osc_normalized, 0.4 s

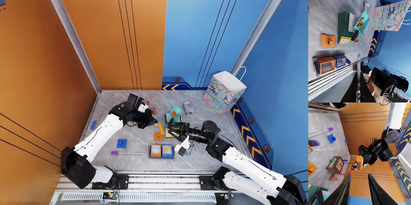R 197 -27 280, 29 95 -10, 3 9 100, 38. L 261 52 253, 15 -75 -65, 19 -62 76, 4. Camera -124 54 879, 64 1 -76, 1 -100 0

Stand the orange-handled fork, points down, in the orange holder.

[0.006, 0.010, 0.001, -0.003, 0.002, 0.003, 0.16, 0.000, 0.000, 0.000, 0.000, 0.000, 0.000, 1.00]
